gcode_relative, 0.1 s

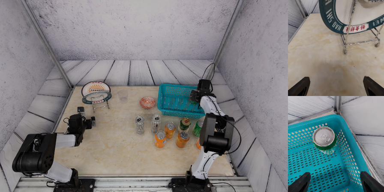R 481 -439 153, 60 -32 -73, -46 -89 1, 82. L 384 329 70, 86 12 -50, 11 -99 -6, 88. Camera -140 -64 884, 66 0 -75, 0 -100 -1

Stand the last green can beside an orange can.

T1 G91 G1 X4.8 Y-0.4 Z-1.8 A0.0 B0.2 C0.2 S83.0
